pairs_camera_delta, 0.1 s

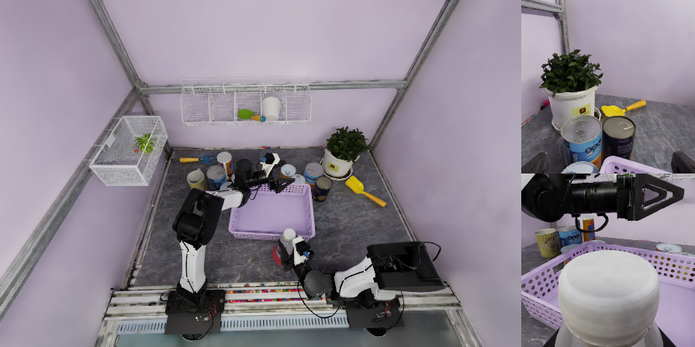R 95 235 755, -39 -70 60, 92 -29 26, 55. L 106 -8 851, 96 -22 15, 27 74 -61, 88. Camera 876, 0 -62 -78

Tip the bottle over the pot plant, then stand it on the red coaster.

R: position x=+0 y=+0 z=+0 grip=-40 | L: position x=+0 y=+0 z=+0 grip=+1
